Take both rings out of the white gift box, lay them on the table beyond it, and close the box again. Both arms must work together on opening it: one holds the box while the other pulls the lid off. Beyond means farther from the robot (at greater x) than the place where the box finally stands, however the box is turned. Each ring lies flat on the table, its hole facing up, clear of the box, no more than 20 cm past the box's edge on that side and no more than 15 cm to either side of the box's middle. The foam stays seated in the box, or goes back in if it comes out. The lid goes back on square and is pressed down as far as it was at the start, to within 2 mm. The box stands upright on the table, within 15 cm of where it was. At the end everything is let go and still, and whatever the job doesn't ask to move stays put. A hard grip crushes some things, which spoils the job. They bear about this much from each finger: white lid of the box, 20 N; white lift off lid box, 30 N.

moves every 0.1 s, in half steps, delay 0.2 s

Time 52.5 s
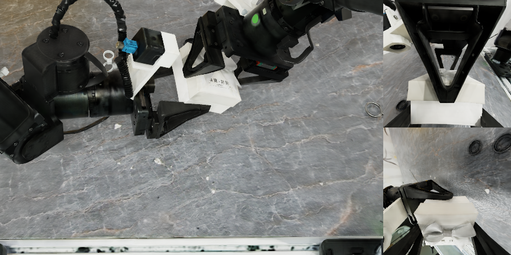C564 R500648339440579491578561515072 L499653339596522519519499402068

R488510498
R490510497
R491508499
R496502500
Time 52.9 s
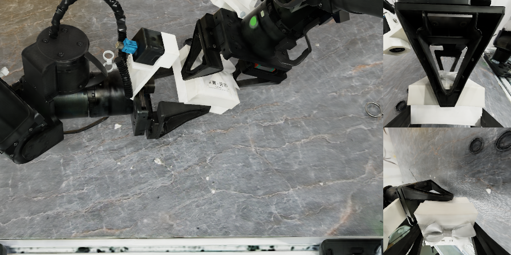C564 R500648339440579490578561515072 L499652339596521518519499402068

R495502498
hold
hold
L501496502
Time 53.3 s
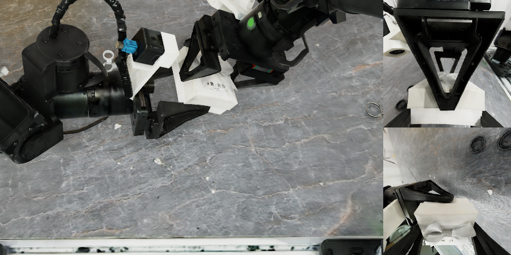C564 R499649339440579490578561515072 L499653339596522518519499402068

R497498499 L500496500
L500496500
R497498499 L501496502
L501496502
L501496502
L501496502
L501496502502500499514
L500496500
L500498500500500500512
R510502504501504493500 L497506499
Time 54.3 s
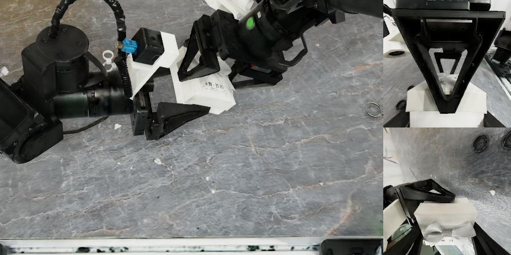C564 R498649338438577488576563515072 L499652339596521519519499402076

R513504506503504492500 L488506496497500503509
R513504506503504492500 L481504495497500503508
R513504506503504492500 L454500488497500503505
R512502504501504493500 L430496481495502504500
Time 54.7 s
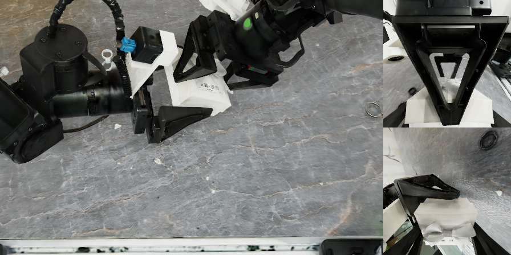C564 R497649338437577488575564516072 L499651340596520519519500402090

R510502503502502495500 L409494479495502504500
R506500500 L407494477495502504500
L426504472493506505500
R502502499503502490500 L427508475491498506500
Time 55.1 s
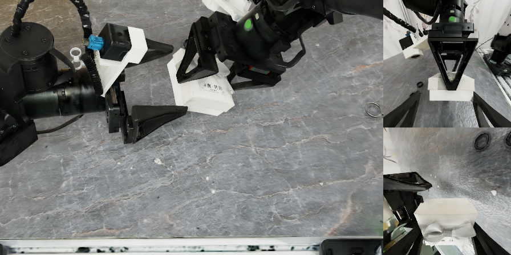C564 R498650338439578489577562515072 L489648339596518522522501402091

R504508498503502481500 L424510483491492506500
R506516500505502470500 L419510496490476506500
R504520500508500460500 L424510509490466506500
R504526505509502453500 L432514514490462506500
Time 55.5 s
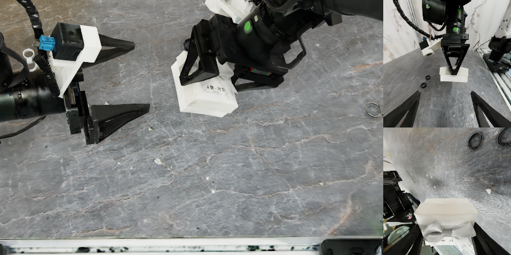C564 R499651338444582490581557515072 L477644339595517527527502404091

R511538506509504447500 L432518523485456506500
R517546506507506443500 L440524522483462505500
R521546504506508441500 L451526518483468505500
R522544506507508443500 L467532509483478505500
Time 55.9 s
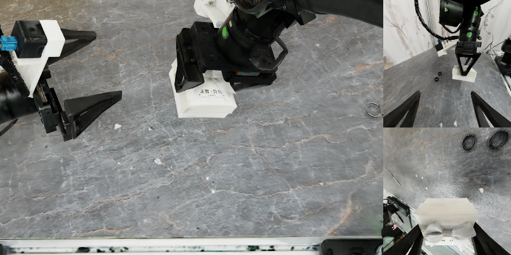C564 R499653338462592494590539520072 L467641341588516544544505410091

R522542506507506443500 L479534502483486505500
R522548506506506452500 L486534497484492504500
R521550504506506461500 L488532496484494504500
R520550502504506472500 L489532494484496504500
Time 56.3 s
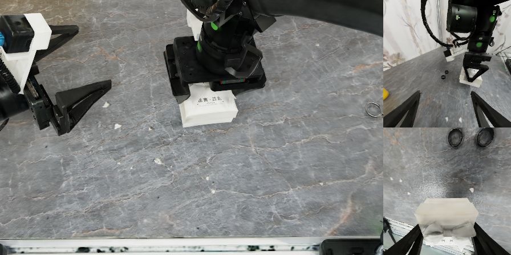C564 R499659338486599498597514520072 L464640344584516552552504415091

R514550503501504482500 L491532493486496503500
R510546503502504488500 L491526495489498505500
R506546500501502491500 L495518498493498503500
R506538498500502494500 L497510499
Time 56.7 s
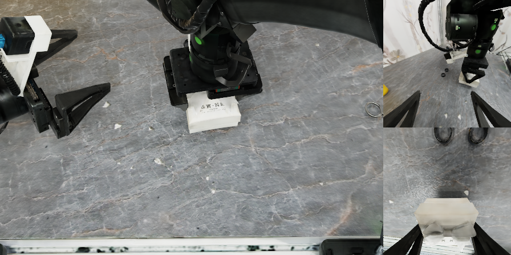C564 R501664339497600500598503518072 L463643343583519553553501415091

R504530498500500494500 L499504498
R504524498500500494514
R505522496500500494500
R507522495497500493513
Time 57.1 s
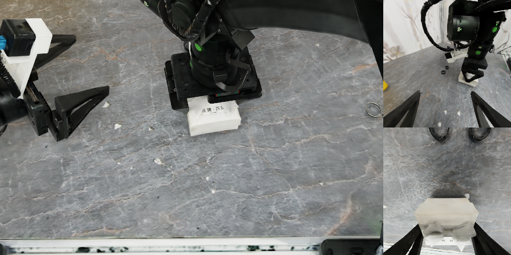C564 R501667339497600501598503517074 L462644343582521553554499416091

R507520495497500493500
R506508493498500494507
R505490496498500496505
R503456497
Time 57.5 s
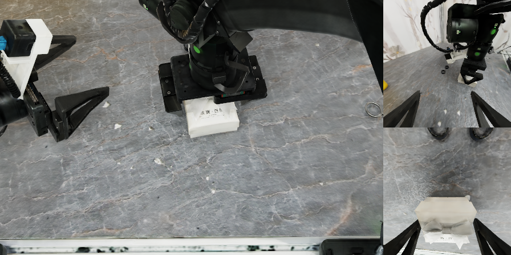C564 R501668339499600500598501517090 L462645343582521553554499416091

R504434498
R501430502
R501426502
R503430497
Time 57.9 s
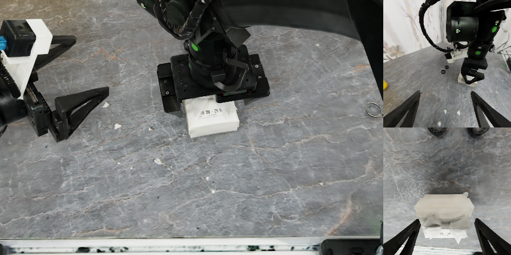C564 R502666339501600499598499518093 L462645343582521553554499416091

R505434496
R503438497
R505444496
R504452498
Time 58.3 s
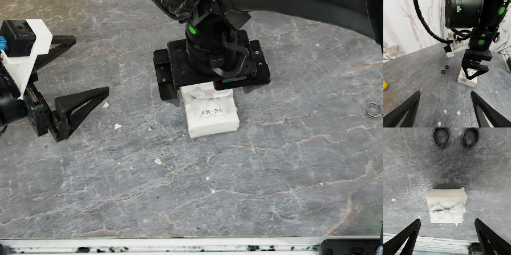C564 R501659339501600499598499518093 L462645343582522553554499416091

R504454498
R502454499
R502452499
R500452500
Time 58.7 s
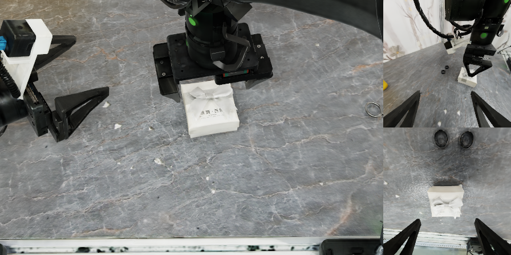C564 R502655338502600498598499518093 L462645343582521553554499416091

R500456500
R501464502
R502468499
R502470499
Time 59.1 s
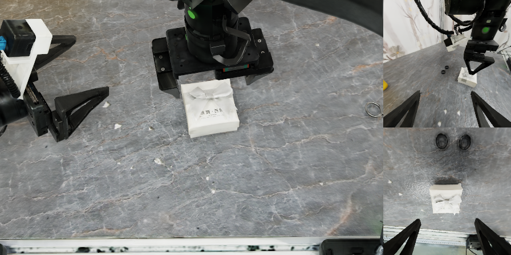C564 R502653338502600498598499518093 L462644343582521553554499416091

R501470502506500504500
R501470502506500504500
R499474503
R499484503
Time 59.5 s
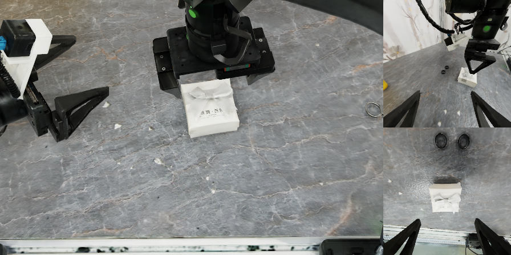C564 R502651338502600498598499518093 L462644343582521553554499416091

hold
hold
hold
hold
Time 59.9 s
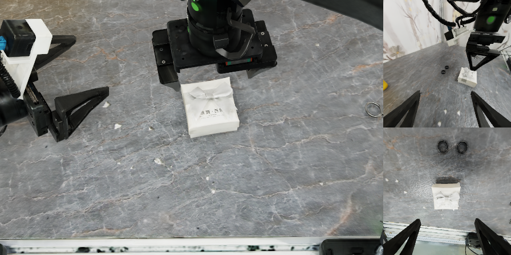C564 R502648339500600501598500518093 L462644343582521553554499416091

hold
hold
hold
hold
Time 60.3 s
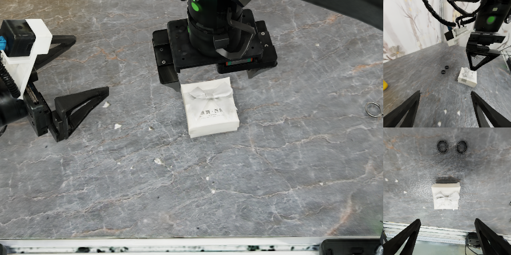C564 R502648339500600500598500518093 L462644343582521553554499416091

hold
hold
hold
hold
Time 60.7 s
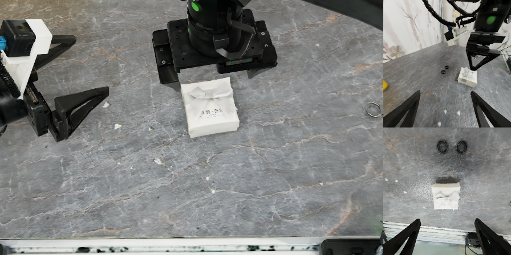C564 R502648339500600500598500518093 L462644343582521553554499416091

hold
hold
hold
hold
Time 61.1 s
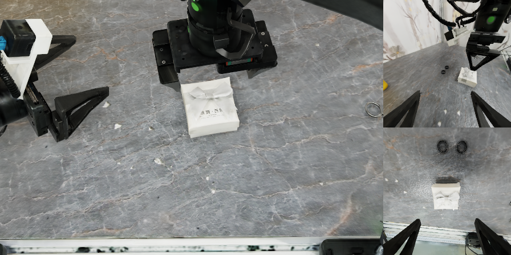C564 R502648339500600500598500518093 L462644343582521553554499416091

done
